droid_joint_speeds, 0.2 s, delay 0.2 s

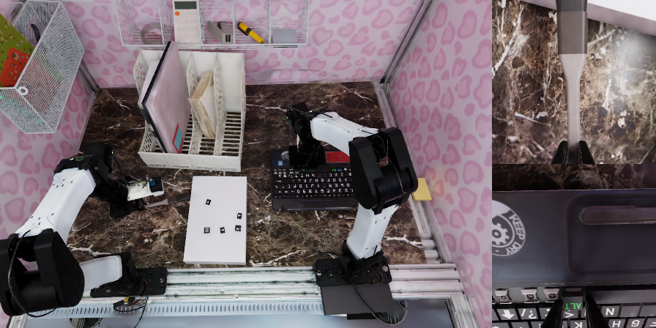R joints 17 105 70 -54 1 20, 309 -210 47, 0 -3 -100, -4 -100 3, 19. L joints 6 71 46 -64 17 85, 191 274 92, 4 -29 -96, -98 -19 2, 10. Camera -137 -27 875, 50 0 -87, -4 -100 -2

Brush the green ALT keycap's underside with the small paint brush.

[0.00, -0.01, 0.04, -0.05, 0.00, 0.00, 0.67, 0.00, 0.00, 0.00, 0.00, 0.00, 0.00, 1.00]
